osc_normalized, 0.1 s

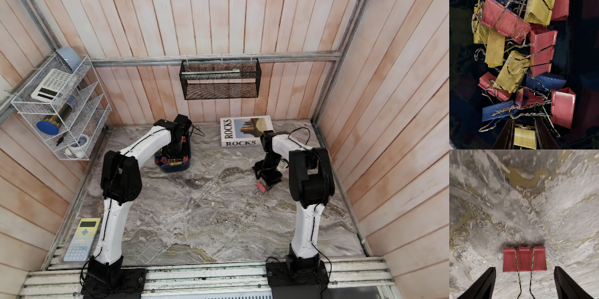R 339 -241 39, -12 14 -98, -87 -50 4, 62. L 475 143 68, 25 18 -95, 8 -98 -16, 20. Camera -142 -72 857, 64 -1 -77, -4 -100 -2

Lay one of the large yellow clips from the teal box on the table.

[-0.033, -0.045, 0.133, 0.001, -0.006, -0.001, -0.41, 0.009, 0.004, 0.111, 0.000, 0.000, 0.000, 0.84]
